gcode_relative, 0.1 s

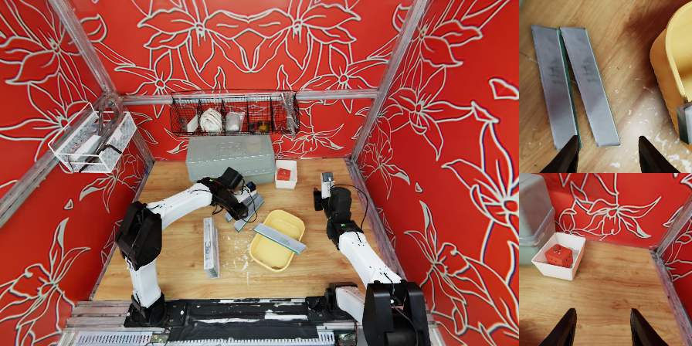R 367 -307 196, 94 -4 -35, 1 -99 13, 49. L 342 19 98, 19 -33 -93, -80 -60 5, 53. Camera -134 -63 859, 67 0 -74, -3 -100 -3

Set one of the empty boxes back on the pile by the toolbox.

T1 G91 G1 X0.0 Y0.0 Z0.0 A0.0 B0.0 C0.0 S48.9
T2 G91 G1 X0.7 Y0.9 Z-2.6 A0.2 B0.1 C1.4 S52.2
